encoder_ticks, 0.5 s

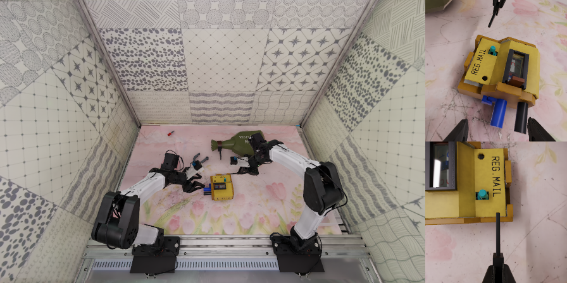R joints 24 103 76 -51 -26 -66, 311 -87 101, 0 48 -88, 100 3 2, 8. L joints -13 80 41 -22 47 42, 253 119 108, 14 -80 -58, -94 -29 17, 56. Camera -128 62 882, 63 0 -77, 0 -100 0
2320,3215,2917,1467,1752,1293,8,1902,2956,2511,1793,2588,2531,56

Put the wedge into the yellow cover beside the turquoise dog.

2336,3226,2880,1497,1739,1292,0,1879,2997,2491,1853,2641,2638,57
